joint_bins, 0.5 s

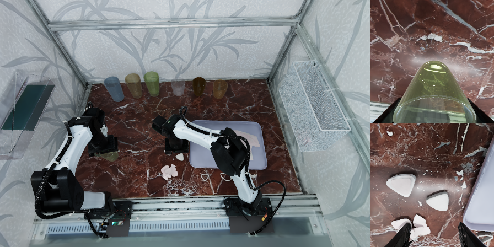R joints 52 120 96 -68 0 49, 245 1 66, -3 -3 -100, 5 -100 3, 58. L joints 2 80 62 -71 0 -11, 228 311 122, -1 0 -100, 22 -98 0, 72. Camera -132 -36 963, 51 0 -86, -2 -100 -1

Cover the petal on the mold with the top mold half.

127 127 105 150 127 118 158 128 128 128 128 128 128 139
